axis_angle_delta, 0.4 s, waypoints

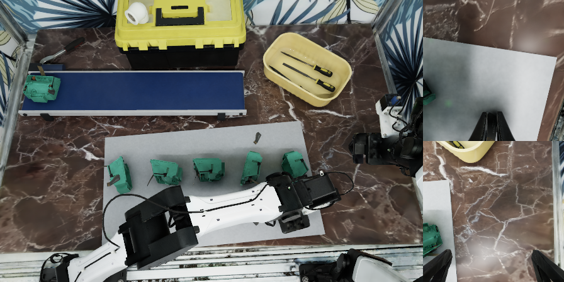R 283 -376 148, 43 -1 -90, -1 -100 1, 92. L 157 -202 20, 7 -30 -95, -97 -23 0, 14. Camera -4 6 871, 39 -1 -92, -2 -100 0

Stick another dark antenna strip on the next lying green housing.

right position: 0.0 0.0 0.1; rotation: -0.42 -0.90 0.13 0.3; gripper: 9.2
left position: 0.2 -0.8 2.1; rotation: -0.97 -0.23 0.03 2.5; gripper: 1.0
